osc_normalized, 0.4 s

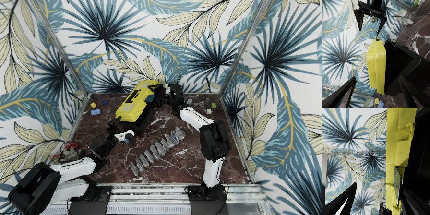R 479 -3 283, 54 83 -14, -8 -11 -99, 87. L 316 146 207, 91 -41 1, -17 -39 -91, 92. Camera -118 -58 894, 62 -1 -78, -1 -100 0

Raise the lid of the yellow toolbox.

[0.000, 0.003, 0.000, 0.000, 0.000, 0.000, -0.89, 0.050, -0.021, -0.005, 0.001, 0.010, 0.000, -0.98]
